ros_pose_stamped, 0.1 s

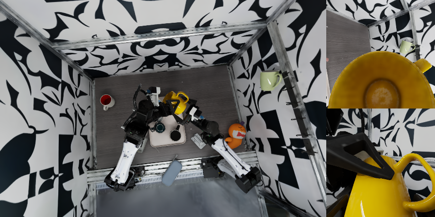R 370 -41 404, 64 73 23, 74 -67 4, 93. L 384 -15 410, 42 -82 -40, -14 -49 86, 82. Camera 232 55 1088, 19 -3 -98, -12 -99 1
right_pose: {position: {x: 0.3700, y: -0.0409, z: 0.4042}, orientation: {x: -0.560, y: -0.266, z: -0.722, w: 0.307}}
right_gripper: {position: 0.0934}
left_pose: {position: {x: 0.3842, y: -0.0155, z: 0.4103}, orientation: {x: 0.835, y: 0.050, z: 0.221, w: 0.502}}
left_gripper: {position: 0.0817}

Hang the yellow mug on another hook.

right_pose: {position: {x: 0.3715, y: -0.0379, z: 0.3998}, orientation: {x: -0.561, y: -0.268, z: -0.721, w: 0.305}}
right_gripper: {position: 0.0938}
left_gripper: {position: 0.0629}
